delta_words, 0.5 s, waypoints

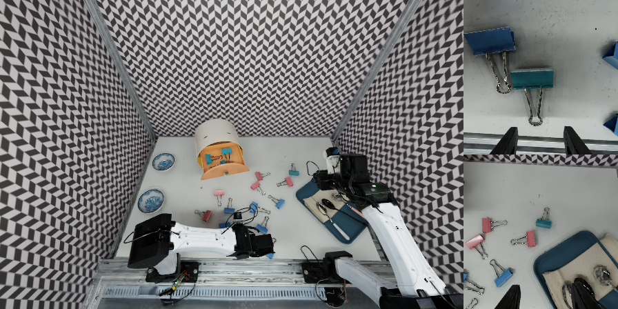R 345 628 398, -6 72 70, 100 0 9, 46. L 22 812 196, -1 95 32, 100 -1 6, 40. Camera 880, -1 78 63, 100 1 0

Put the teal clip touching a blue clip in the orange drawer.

R right 0 tipaway 0 open 1 L left 7 down 13 away 3 tipaway 2 ccw 1 tipleft 1 open 1
